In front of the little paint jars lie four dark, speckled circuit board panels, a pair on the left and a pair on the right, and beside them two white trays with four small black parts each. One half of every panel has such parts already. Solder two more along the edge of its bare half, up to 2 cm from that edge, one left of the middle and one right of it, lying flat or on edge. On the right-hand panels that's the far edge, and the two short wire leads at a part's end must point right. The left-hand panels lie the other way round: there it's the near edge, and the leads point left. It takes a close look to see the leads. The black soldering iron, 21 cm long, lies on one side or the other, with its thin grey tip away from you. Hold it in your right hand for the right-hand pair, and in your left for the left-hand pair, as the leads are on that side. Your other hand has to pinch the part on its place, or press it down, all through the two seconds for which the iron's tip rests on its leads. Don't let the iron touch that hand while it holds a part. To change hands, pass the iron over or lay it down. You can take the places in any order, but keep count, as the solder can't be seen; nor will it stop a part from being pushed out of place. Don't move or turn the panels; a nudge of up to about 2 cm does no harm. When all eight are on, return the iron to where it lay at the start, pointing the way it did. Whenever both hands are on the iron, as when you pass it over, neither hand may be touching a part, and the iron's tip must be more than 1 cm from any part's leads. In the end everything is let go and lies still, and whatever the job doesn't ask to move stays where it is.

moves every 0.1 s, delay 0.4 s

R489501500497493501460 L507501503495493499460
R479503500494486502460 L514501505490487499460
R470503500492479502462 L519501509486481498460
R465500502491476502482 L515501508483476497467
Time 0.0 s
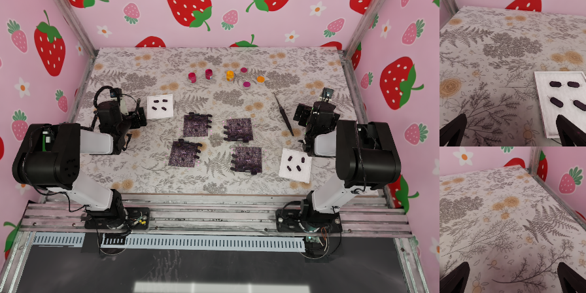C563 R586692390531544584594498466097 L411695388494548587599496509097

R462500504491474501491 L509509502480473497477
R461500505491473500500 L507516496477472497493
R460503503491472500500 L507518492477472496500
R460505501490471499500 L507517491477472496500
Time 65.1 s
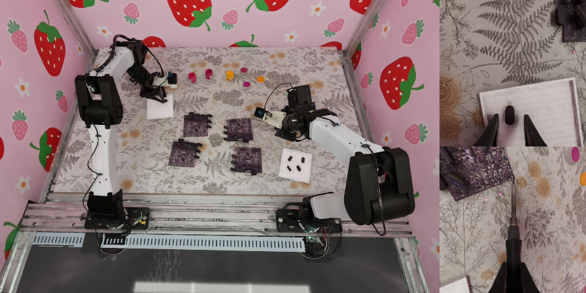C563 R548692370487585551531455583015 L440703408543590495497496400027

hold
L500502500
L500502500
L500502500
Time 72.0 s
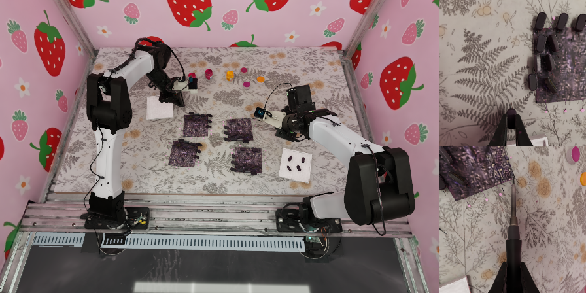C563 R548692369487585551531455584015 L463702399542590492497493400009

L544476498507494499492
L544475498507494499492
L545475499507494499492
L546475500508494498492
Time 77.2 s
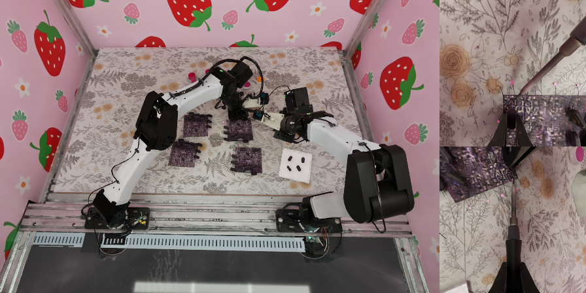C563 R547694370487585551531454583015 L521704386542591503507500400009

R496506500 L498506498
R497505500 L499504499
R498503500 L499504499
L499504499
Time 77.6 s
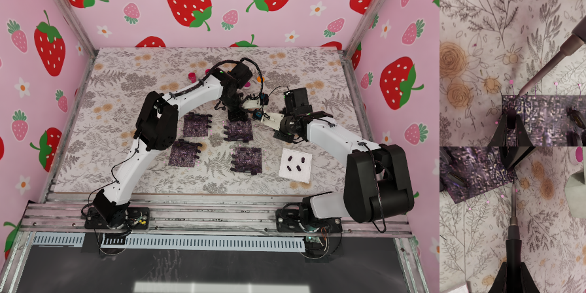C563 R546694370487585552531454583015 L521705385542591502507499400009

L499504499
L499504499
L499503499
L499504499
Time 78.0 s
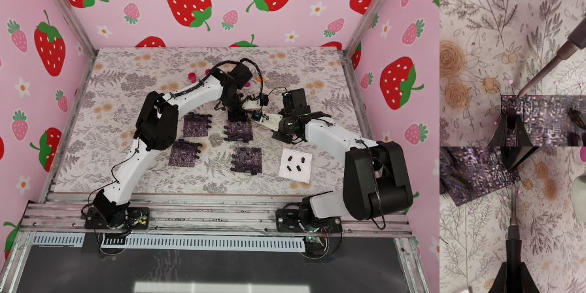C563 R546696370487585551532455583015 L521705385542591502507499400009

L499504499
L499503499
L499504499
L499503499
L499503499
L499503499
L499503499
L499503499
L499504499
L499503499
L499503499
L499503499
L499503498
L499503498
L499503499
L499503499
L499503499
L499503499
L499503499
L499503498
R501498500 L499503498500500500519
R501497500 L499503499500500500519
R503493500 L499500499500500500515
R505490500 L498499501
R507485501 L498497501
R509482501 L497495501
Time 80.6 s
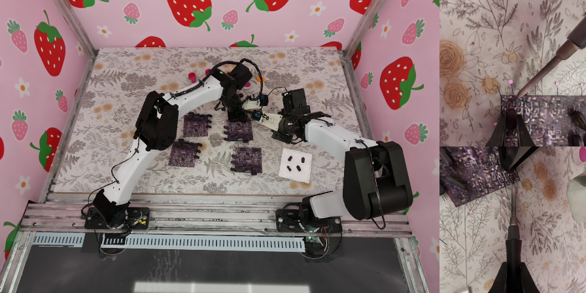C563 R546696370487585551532455583015 L521706384543590501507498400027

R511479502 L497489501
R511477504 L497482501
R506479505502499502490 L498472501
R502482504503499502490 L500463502
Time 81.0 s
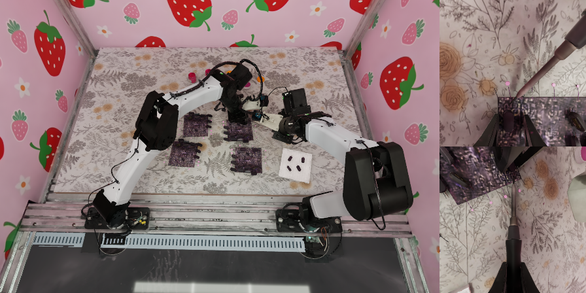C563 R547695369488586550531456584015 L521706384543590501507498400027

R499486504503498503490 L496457500501495499500
R499486504503499503490 L490457495501490498500
R499476504502502504490 L477464486500484498513
R499464504502505505490 L471457483503481495513
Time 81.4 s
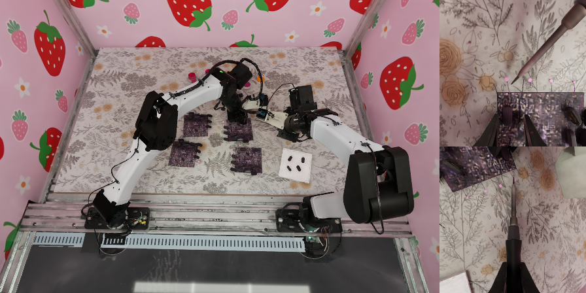C563 R550693369489586549531456584015 L521702384542591501507498400027

R492456502502511509490 L472451488508479491507
R485456498500516512490 L477451494511479488500
R475470489498520514490 L478460497511478488500
R468482485497522514490 L476469497510478489500
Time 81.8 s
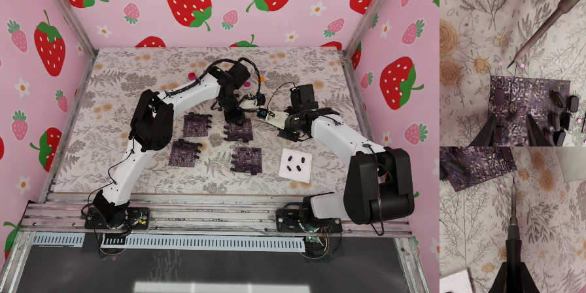C563 R550689369488586549532456584015 L512702377536593499518492402039

R467493483497525514490 L473473498510477490500
R468498486499528514490 L472472498510477491500
R470501488501530515490 L472470499511477490500
R471504489502530515490 L472470498511477490500
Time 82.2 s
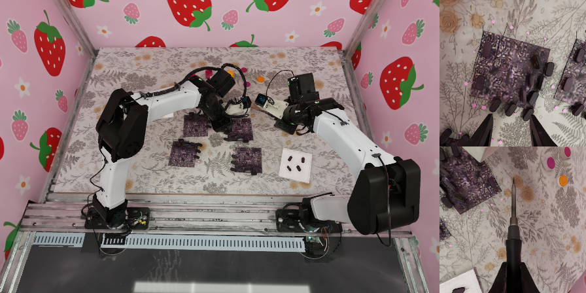C563 R542679368484584552547460579015 L502697369539592510536495407040

R471505492504531516490 L471473497511477491500
R470503495506531516490 L470474497510477491500
R469504497507531516490 L470476497510477492500
R469506497507531516490 L469477496510477492500
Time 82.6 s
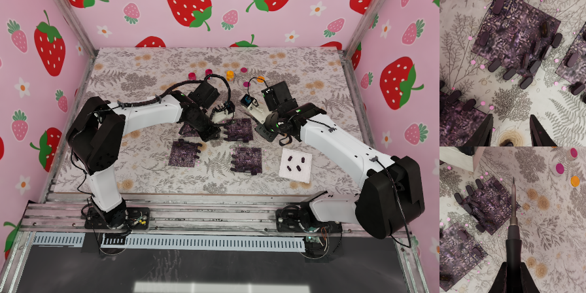C563 R529680361485584552565469569015 L490697363538590521553497415040

R469506497508532516490 L468478495510476492500
R469505498509532516490 L467479494510476493500
R469503498510532515490 L467480493510476493500
R467499500512531516490 L467481492510477494500
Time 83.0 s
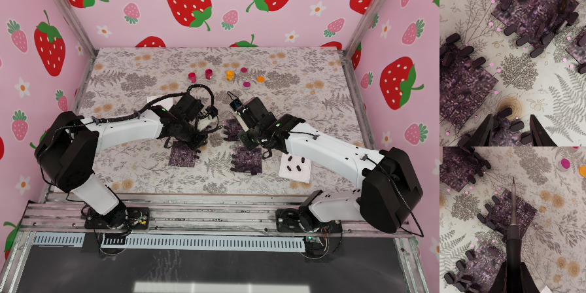C563 R517682357486581557582477552015 L478696356535588531569498427040

R465496502515531517490 L467483491510477494500
R466498502516531518490 L466484490510477495500
R471505502514527515490 L465485488509477495500
R474511502513523513490 L463487487508477496500
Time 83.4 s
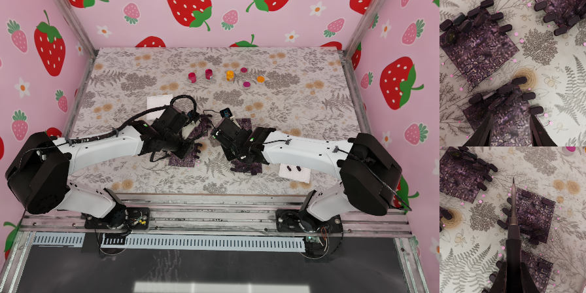C563 R506689351493578562593483532015 L466695350529586542583499444040

R482517505511517510490 L461489486508477497500
R486522506509512507490 L460491484507477498500
R492521507508509506490 L461492484506478499500
R496518508507506504490 L463492485506479500500
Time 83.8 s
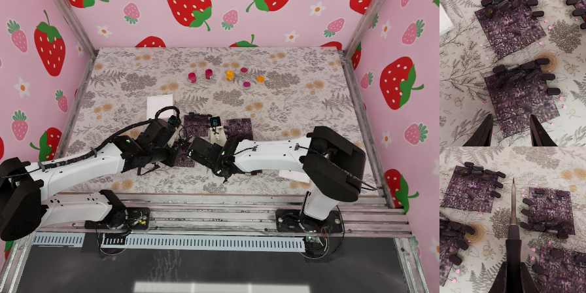C563 R495694349499572569599492510015 L455694345523582553592499461040

R499513507507505503490 L468493488505482500500
R502508506506504502490 L471494490504485500500
R503504505506503501490 L475494492504487501500
R504502505506503500490 L479494494504489501500
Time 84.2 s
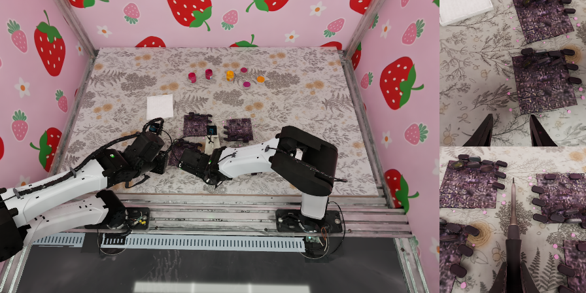C563 R492703349501571571600496502015 L445693339514579560598499479040

R505502505505503499490 L482494495504491501500
R505502504505503498490 L484494496504492500500
R506502504505503498490 L485493497504493500500
R506502504505503498490 L486493497504493500500
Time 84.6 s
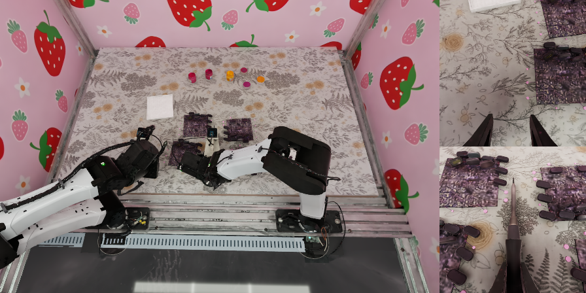C563 R491705349500570572600499501015 L438694336507578562600499490040

R506501504505502498490 L489493498504494500500
R506503504505502497490 L491493500504496500500
R507504503504502497490 L494492501504497500500
R507503503504502497490 L495492502504497500500
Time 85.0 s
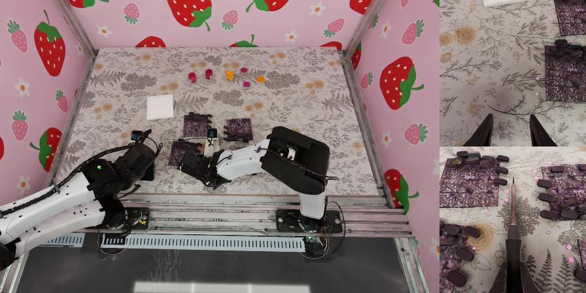C563 R491705349500570572600500501015 L435694334503578563600499496040

R507502503504502497490 L496492503504497500500
R507502503504502497490 L496491503504498500500
R507502503504502497490 L497492503503498500500
R507502503504502497490 L498493502
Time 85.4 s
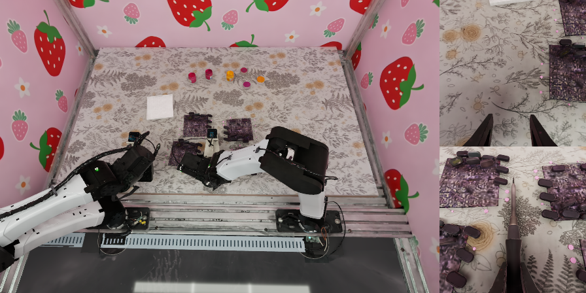C563 R491706349499569572600500501015 L434694333502577563600499497040

R506502503504502497490 L500495502
R506502502503502498490 L501495502
R505501502 L502495502
R504501501 L502496502
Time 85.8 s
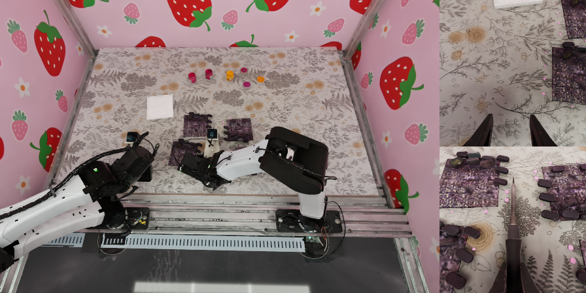C563 R491706350500568573600499501015 L433693333500576565600500499040

R503501500 L502498501
R503501500
R502501500
R502501500
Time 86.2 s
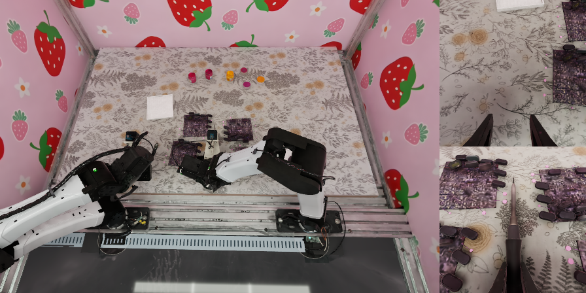C563 R491706350501566575600498500015 L433692334500575566600500500040

R502501500
R502501500
R502501500
R502501500
R502501500
R502501500
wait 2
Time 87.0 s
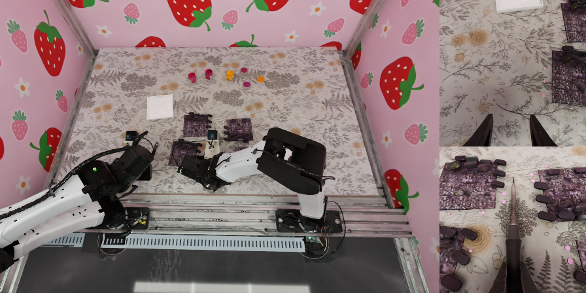C563 R491706350501566575600499499015 L433692334500575566600500500040

R501501500499500499522
R501500500499500499522
R500500500500500500518
R496499500
R495499499
R495499499
R495495499
R495491499
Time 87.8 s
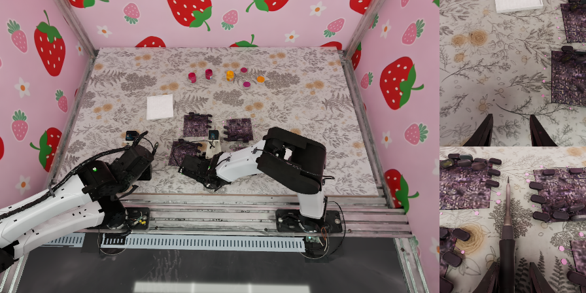C563 R493706350504566575600496499035 L433692334500575566600500500040

R496484499
R496476499
R495466500
R492458501500499504500
R496453500498497504483 L512501503501501500500
R504453498495494504483 L524501506502501500500
R520464495493491502491 L535501509503500500500
R530475492492490502500 L538498513506497498500
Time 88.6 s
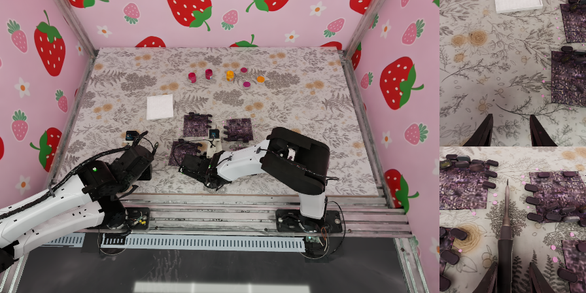C563 R494702350505566575600494499035 L433692334500575566600500500040

R539491488490488499500 L539496516508495496500
R538499487489487499500 L539495517509495495500
R535501488490486500500 L540494517509495496500
R533500488490485501500 L540495516508496496500
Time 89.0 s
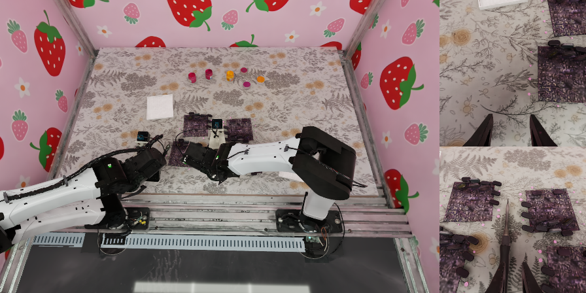C563 R499690349499569572600498503019 L443694334501577564600504495040

R531500488491485501500 L539496516508496497500
R530500488491485501500 L537498515507496498500
R531502487491484501500 L537498514507497499500
R532503486490483500500 L537499514507497499500
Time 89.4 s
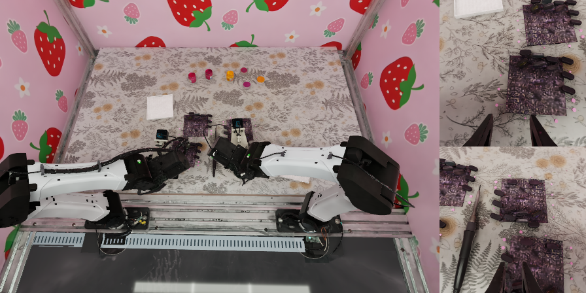C563 R516692346496576564599495512019 L457694338501573568600502496040

R532503486490483500500 L535499513507497500500
R530504485490482499500 L534501513506498501500
R530506484490481499500 L534503513506498501500
R530507483491480499500 L533504512506498502500
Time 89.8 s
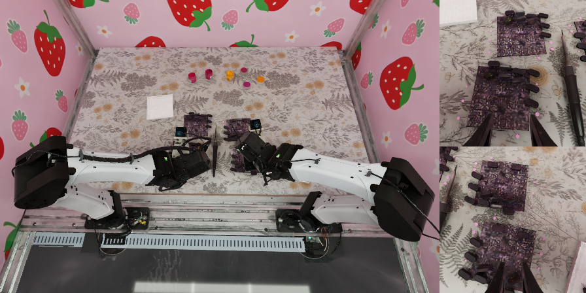C563 R529693344491582557598496520019 L471694342502570571600500497040

R516504486493483500500 L519503508505498502500
R511504486494482501500 L515507507504498502500
R508504488495482501500 L511510507504498503500
R513505490496485502500 L513513507503498504500
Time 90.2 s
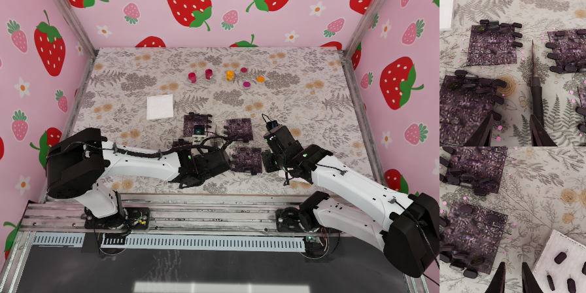C563 R544696341490587548596496528019 L485695345503567574600499498040

R505503492498487502500 L508510505503499503500
R500501495499487503500 L500505503502499503500
R498501497500488503500 L495502502502499503500
R500502498500491503500 L494502502502499503500
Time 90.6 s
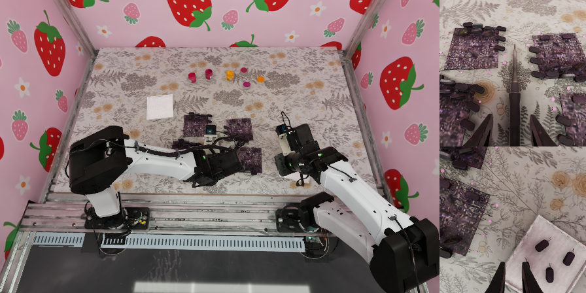C563 R552699338489591540593496536019 L493698347502565576600498498040

R499503498500492503500 L494502502502499503500
R498502498500492504500 L493502501502499503500
R498501500501493504500 L493503501501499504500
R498501500501493504500 L494503500500499503500
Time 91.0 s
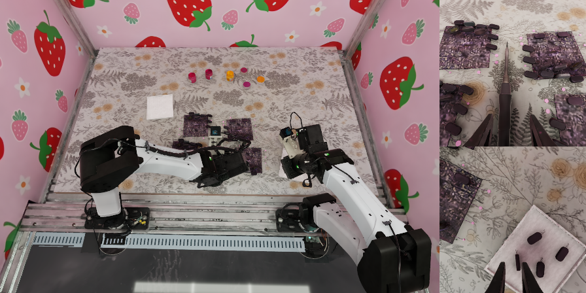C563 R555700336487592538591496542019 L494698347503564577600498498040

R497501500501493504500 L495504499
R495499501502494504500 L496503499
R493497502503494504500 L497502499
R492495503503495504500 L497502499
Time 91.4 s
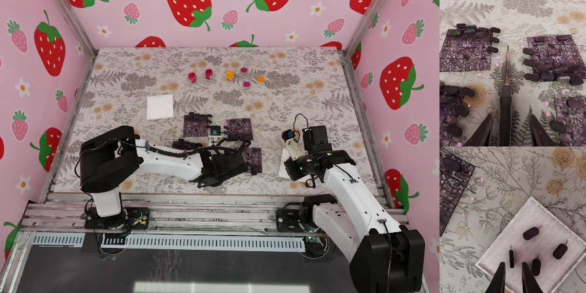C563 R557703335487593535589496545019 L494698348502563578600498499040

R492494504503496504500 L498502499
R492494504503497505500 L498502500
R492494504503497505500
R493494504503498504500
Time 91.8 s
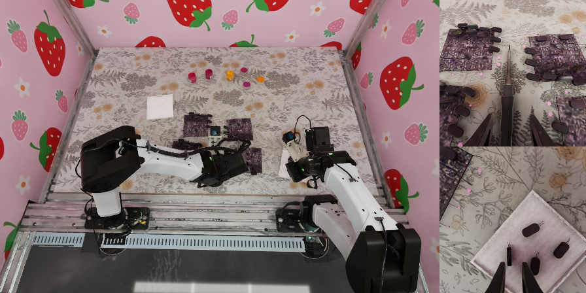C563 R558704334486593534588496547019 L493698348501563578600499500040

R495495504503499503500
R497496504503499501500
R498497504
R499498503
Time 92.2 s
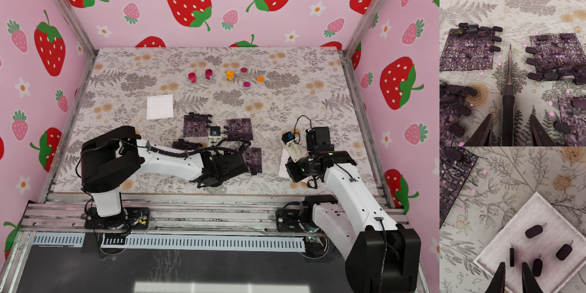C563 R557704334483593533587498549019 L493699348501563578600500500040

R500498502
R500499502
hold
hold
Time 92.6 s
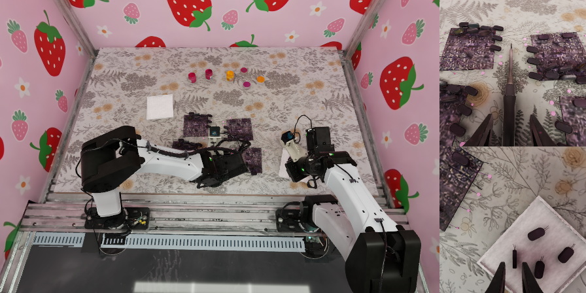C563 R556703335482592535587498549019 L493699348500563578600500500040

hold
hold
hold
R502506499 L498502499500501500500
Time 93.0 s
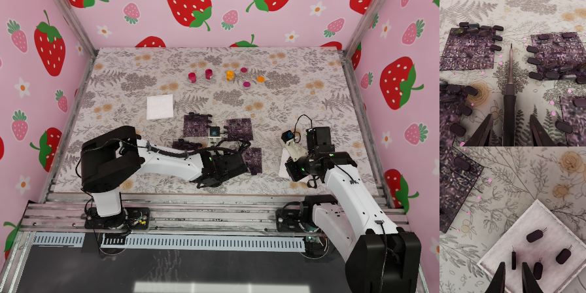C563 R556702335482591536587498550019 L493699348500563578600500500040

R502512499 L496504499500502500500
R502512498 L497503499
R502513497 L501502501
R502510499 L505501501
R502509499 L505504501
R502508498 L503507501
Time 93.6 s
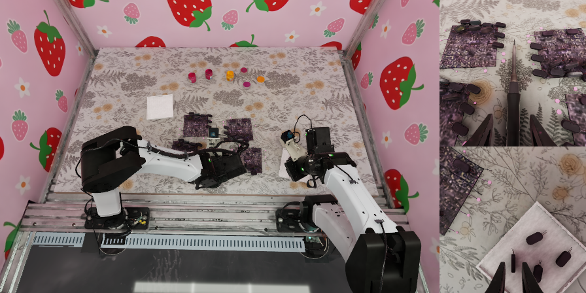C563 R556704335481591536587498550019 L490701347499564577600502499040

R502506498 L503509500
R502505497 L502509500
R502506496 L503508500
R502506496 L503506501
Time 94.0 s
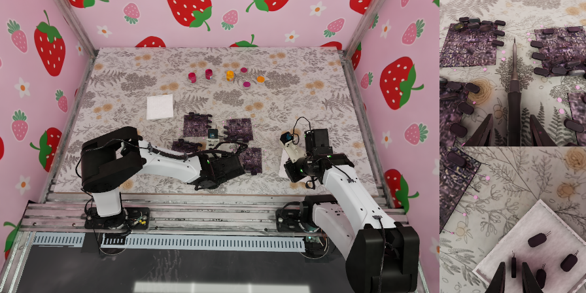C563 R556706336481591537587498550019 L491702347501563578600500499040

R502504497 L503504501
R501502499 L502502500
L502501500
hold
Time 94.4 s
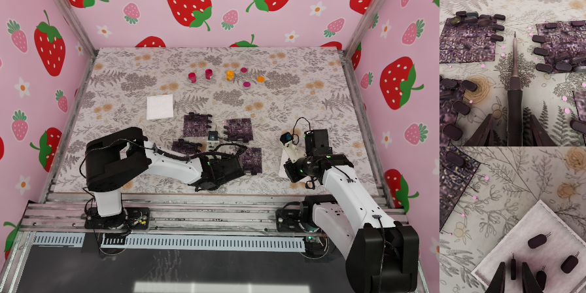C563 R556706335482591536587498550019 L491705347501563578600501499040

hold
hold
hold
R500500499500501500481 L501501500499501500460
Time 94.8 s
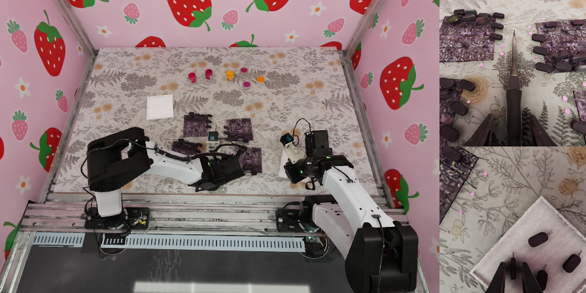C563 R556707335482591536587497550019 L491705347501563578600500499040

R500500500500501500481 L501501500499501500460
R500500500500501500494 L500501500500500500484
R501501496 L499500500500500501486
R501501496 L499500500500500501486
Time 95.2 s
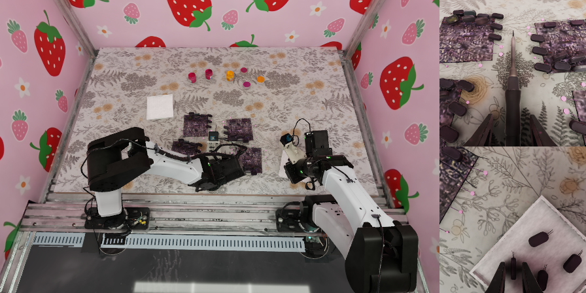C563 R556707335482591536587498550006 L492705347502563578600500498017

R501500497 L499500500500500501486
R501500497
R501500497
R501500497
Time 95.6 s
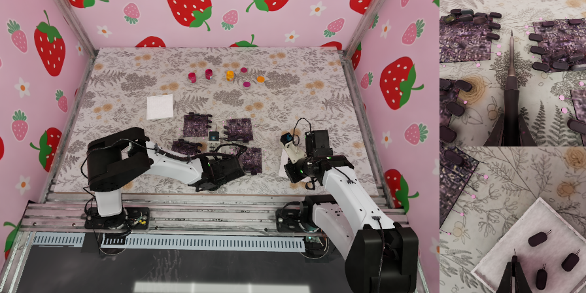C563 R556706336482591538587497550005 L492706347502563578600500497015

R501500497
R501500497
R501500497
R501500497
R501500497
R500500497
R500500498
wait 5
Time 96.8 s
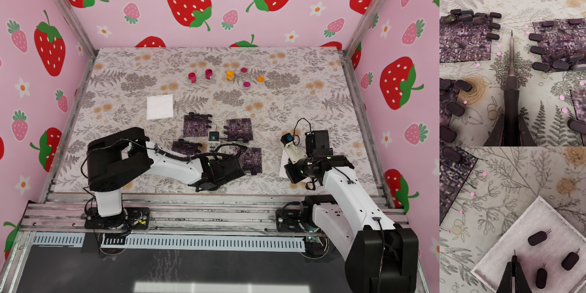C563 R557706335482591537587497549005 L492706347502563578600500497015

R500495500 L500496500
R500491500 L500492500
R499482501 L500485500
R499473505 L501478501
R498476508504499501496 L502469501
R498485507503499501496 L505460502501500496490
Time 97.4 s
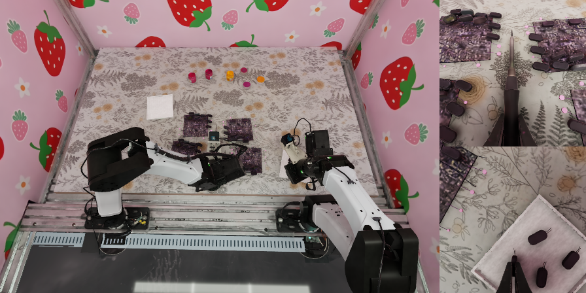C563 R557706334483592534587498548005 L492706347502563577600501497015

R498495504 L501454501501503495490
R498496505 L496455500500506496490
R498495508504499501496 L488462499498512500490
R498494509504499502496 L483470498496517503490
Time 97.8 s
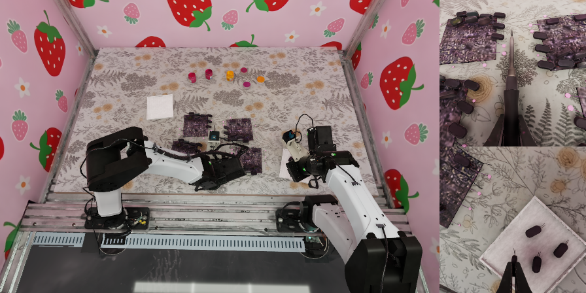C563 R557701334483592534587498549005 L490703347499564577600506497015

R488487509504495502496 L480478496494522507490
R477480509504491502496 L483480495494525507490
R464481508503488502496 L485481495495526507490
R460488505501488501496 L486482494495527507490
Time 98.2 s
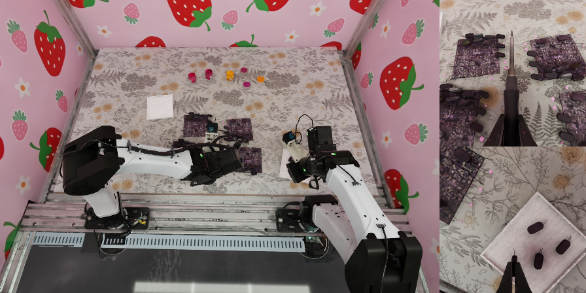C563 R557701333483593533587499549005 L488691347505565576599506489015

R461496503500490500496 L485483493496528508490
R461498506501492500496 L485485493496528508490
R460496510503493501496 L484486492497529508490
R458495512504493502496 L484487492498529508490
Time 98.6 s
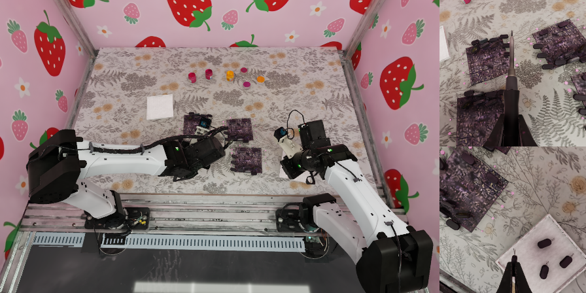C563 R546696334477592532578498562005 L480687347513571569593515467015

R456494513504492503496 L484488491499529507490
R455495512504491503496 L484488491500529507490
R454493512505491504496 L484488491500530507490
R454494512505490504496 L485488491501530507490
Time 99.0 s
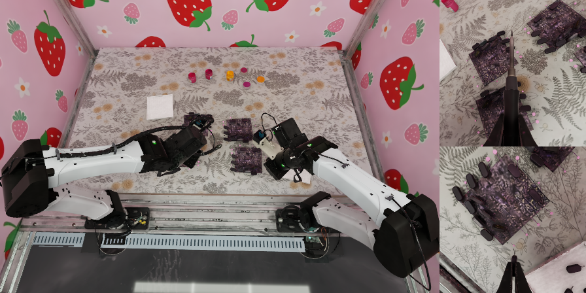C563 R533697333475594524568500573005 L472683346521576562580523445015

R454495511504490503496 L485488491502530507490
R453495510503489503496 L485489490503531507490
R452495509503488503496 L485488490503531507490
R453496508503488503496 L485488490504531506490
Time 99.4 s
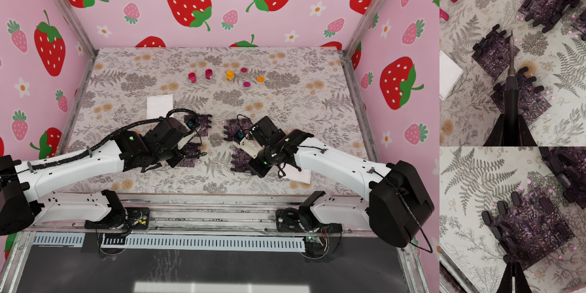C563 R519697334471593521558500582005 L464681345526579555562530427015

R453497506503487503496 L486488490505531506490
R453497505502486503496 L487486491506531505490
R452498504502485503496 L488486491507532504490
R452498504501485503496 L489485492508532504490
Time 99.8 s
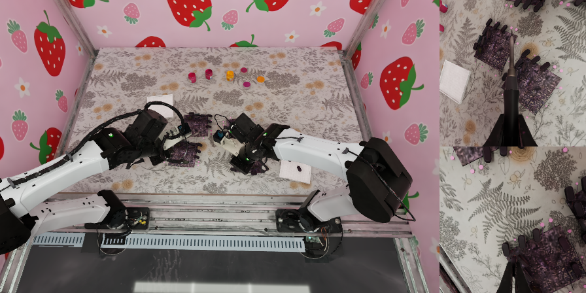C563 R505696336469593518548499588005 L456679344529583549539536415015

R452499502501484503496 L490484492509533503490
R453500501500484503496 L490484493511534502490
R455504500500484502496 L487486494511530500490
R456507499500484502496 L486488494511527498490
